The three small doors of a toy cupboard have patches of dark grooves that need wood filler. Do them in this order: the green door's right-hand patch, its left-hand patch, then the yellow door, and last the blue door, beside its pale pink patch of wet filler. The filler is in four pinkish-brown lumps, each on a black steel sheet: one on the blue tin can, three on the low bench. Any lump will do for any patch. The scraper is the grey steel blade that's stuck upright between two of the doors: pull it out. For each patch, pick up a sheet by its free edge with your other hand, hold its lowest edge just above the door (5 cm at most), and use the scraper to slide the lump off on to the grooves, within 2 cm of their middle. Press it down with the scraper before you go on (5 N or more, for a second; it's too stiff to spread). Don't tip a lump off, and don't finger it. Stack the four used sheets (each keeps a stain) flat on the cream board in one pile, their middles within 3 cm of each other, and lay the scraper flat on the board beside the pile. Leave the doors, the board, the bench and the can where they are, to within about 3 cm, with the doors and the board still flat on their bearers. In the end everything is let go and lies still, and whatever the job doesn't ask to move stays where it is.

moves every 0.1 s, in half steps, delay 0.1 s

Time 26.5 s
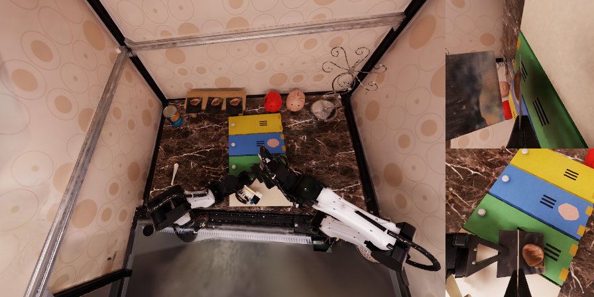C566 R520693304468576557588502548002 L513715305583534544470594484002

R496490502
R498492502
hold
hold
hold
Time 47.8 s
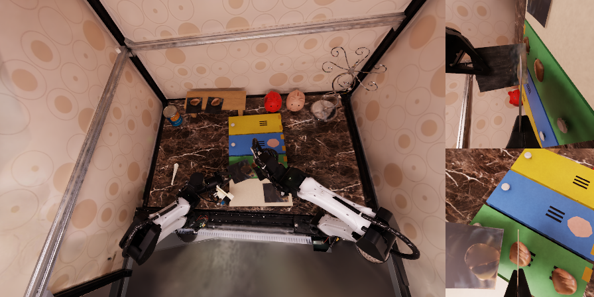C566 R514701314466576555586502551002 L485708303590523538478597494002

R502520496500444502499 L483558491481496517499
R487510489502458506499 L485552491483496517499
R479498487504472508499 L488544493485496513499
R481496491502482508499 L490534497489496511499
R488496493502488506499 L494522498492498506499
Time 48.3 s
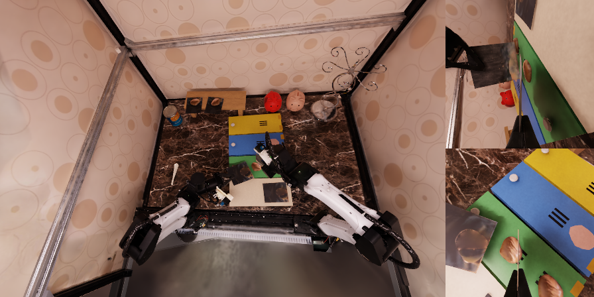C566 R518704316456577546573502568002 L483713302588530537472595489002

R490496495502490506499 L496514498494498504499
R494498496502492506499 L498508500
R496498496
R498496498
hold
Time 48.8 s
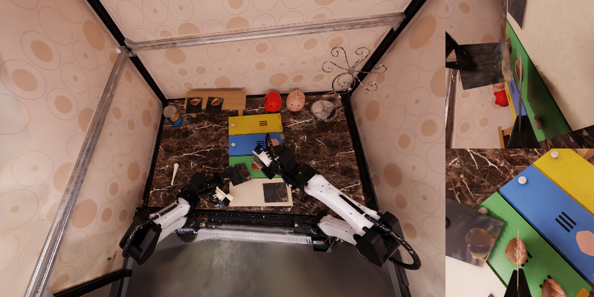C566 R516704315451576544569503572002 L483715302587534537470594485002

hold
hold
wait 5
R488502505 L498484500
R477502509 L496472498
R477518509 L508466475500506500499
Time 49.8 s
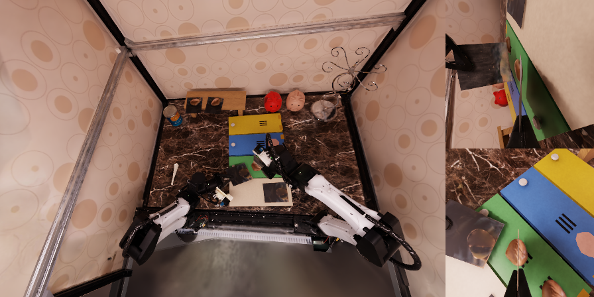C566 R516704315450575544569503572002 L482715302587533537470594485002

R481532511 L523468456500512500499
R488536505498502498499 L544484431496518502499
R498542496494502494499 L553498419494520504499
R501548490489502491499 L565506422494520504499
R507558484485502487499 L570506432496518502499
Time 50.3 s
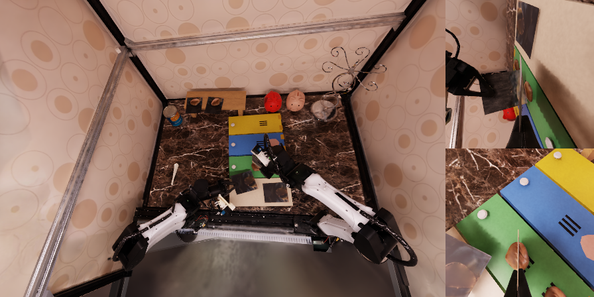C566 R514707316450575544569503573002 L491711287592532523469595492002

R507556486485502487499 L583498457498516500499
R505556486485502487499 L599486478502516496499
R507556486485502487499 L619462507507518486499
R507554486487502487499 L623460516507520484499
R507556486487502487499 L613466515507522484499
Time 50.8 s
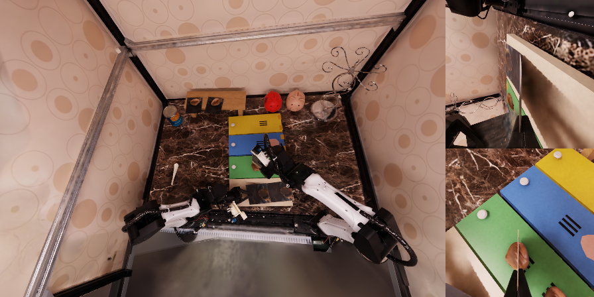C566 R514707316450575544569503573002 L509717282591539510461592492002

R507556486485502487499 L605472508505524486499
R507556486485502487499 L578484497505522488499
R507554486485502487499 L556496493505518490499
R507556486485502487499 L531506488505514490499
R507556486485502487499 L519512487505512492499
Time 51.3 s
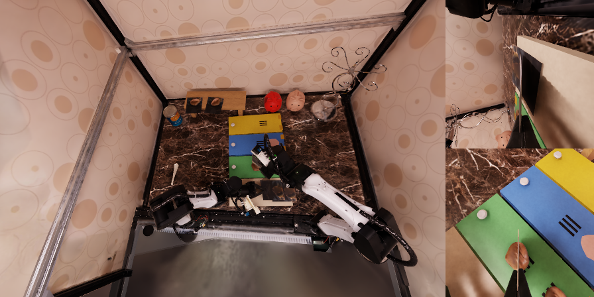C566 R514707316450575544569503573002 L522718285593536503465593496002

R507554486487502487499 L513508485504510496499
R507554486487502487499 L507506486502508498499
R507556486485502487499 L505504486500508500499
R507556486485502487499 L505504486500506500499
R507554486485502487499 L503506486500506506514
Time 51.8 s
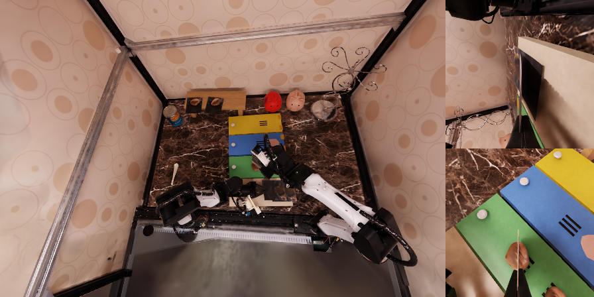C566 R514707316450575544569503573002 L523718285594533502467594498002

R505554486485502487499 L503508486501506512511
R498524494494502492499 L501512488500506528522
R490492503500502498499 L504506494500504540513
R490456503 L492498497501502544511
R492422502 L472508496501500548505
